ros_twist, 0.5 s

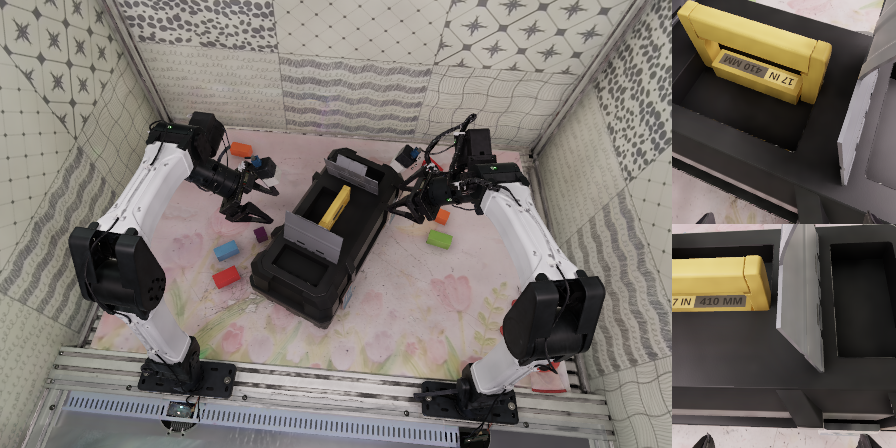R 365 -122 238, 23 72 -66, 92 -37 -9, 67. L 315 154 244, -2 -76 -65, -100 2 2, 67. Camera -121 -6 934, 51 2 -86, 8 -100 2

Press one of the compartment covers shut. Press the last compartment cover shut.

right_twist: {linear: {x: 0.040, y: 0.077, z: -0.016}, angular: {x: 0.00, y: -0.01, z: 0.00}}
right_gripper: {position: 0.068}
left_twist: {linear: {x: -0.053, y: -0.086, z: -0.014}, angular: {x: -0.01, y: 0.00, z: -0.02}}
left_gripper: {position: 0.068}
